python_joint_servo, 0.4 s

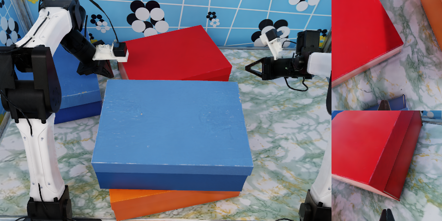R joints -5 117 80 -12 -55 -13, 495 -214 121, 45 78 -44, 64 -62 -46, 0. L joints 0 116 109 -76 30 96, 411 222 162, 8 -50 -86, -99 9 -14, 0. Camera -262 38 791, 65 2 -76, 2 -100 0
right.servo_j([-0.092, 2.045, 1.391, -0.204, -0.967, -0.234])
right.gripper.move(0.000)
left.servo_j([0.003, 2.027, 1.898, -1.335, 0.525, 1.672])
left.gripper.move(0.000)

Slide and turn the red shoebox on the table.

right.servo_j([-0.095, 2.108, 1.442, -0.229, -1.029, -0.189])
left.servo_j([-0.022, 2.067, 1.933, -1.297, 0.490, 1.626])
